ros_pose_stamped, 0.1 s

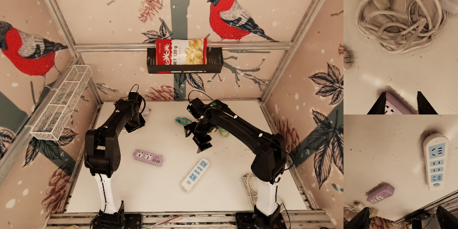R 303 -33 167, -4 26 -96, -85 -51 -10, 93. L 428 266 120, 23 9 -97, 51 -86 4, 41. Camera -119 68 882, 64 0 -77, -1 -100 -1
right_pose: {position: {x: 0.3031, y: -0.0333, z: 0.1665}, orientation: {x: -0.865, y: 0.484, z: 0.084, w: 0.105}}
right_gripper: {position: 0.0926}
left_pose: {position: {x: 0.4282, y: 0.2659, z: 0.1196}, orientation: {x: -0.957, y: -0.263, z: -0.123, w: 0.015}}
left_gripper: {position: 0.0407}

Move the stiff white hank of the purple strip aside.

right_pose: {position: {x: 0.3094, y: -0.0222, z: 0.1888}, orientation: {x: -0.839, y: 0.500, z: 0.166, w: 0.137}}
right_gripper: {position: 0.0922}
left_pose: {position: {x: 0.4868, y: 0.2803, z: 0.1163}, orientation: {x: -0.988, y: -0.040, z: -0.152, w: 0.001}}
left_gripper: {position: 0.0396}
